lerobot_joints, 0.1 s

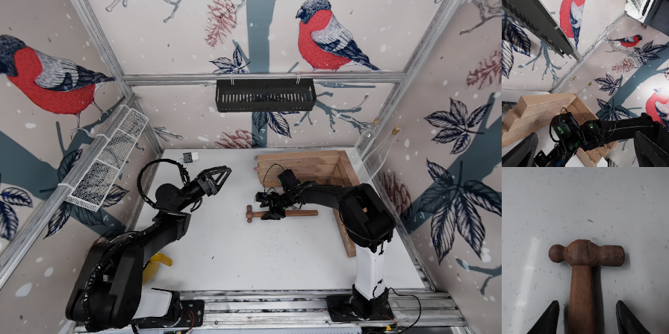R joints 26 119 73 -22 -39 -57, 343 -13 25, -2 71 -71, 100 2 0, 55. L joints -8 84 37 68 48 -60, 354 123 301, 51 -83 22, -68 -23 69, 94. Camera -51 48 798, 64 -1 -77, -3 -100 -1
{"right_j1.pos": 26.3, "right_j2.pos": 118.7, "right_j3.pos": 72.8, "right_j4.pos": -21.8, "right_j5.pos": -38.9, "right_j6.pos": -56.9, "right_grip.pos": 58, "left_j1.pos": -7.7, "left_j2.pos": 84.1, "left_j3.pos": 36.5, "left_j4.pos": 68.2, "left_j5.pos": 48.1, "left_j6.pos": -60.2, "left_grip.pos": 100}

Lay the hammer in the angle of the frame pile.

{"right_j1.pos": 26.2, "right_j2.pos": 120.1, "right_j3.pos": 72.6, "right_j4.pos": -21.6, "right_j5.pos": -38.9, "right_j6.pos": -57.8, "right_grip.pos": 52, "left_j1.pos": -7.7, "left_j2.pos": 84.1, "left_j3.pos": 36.5, "left_j4.pos": 68.2, "left_j5.pos": 48.1, "left_j6.pos": -60.2, "left_grip.pos": 100}
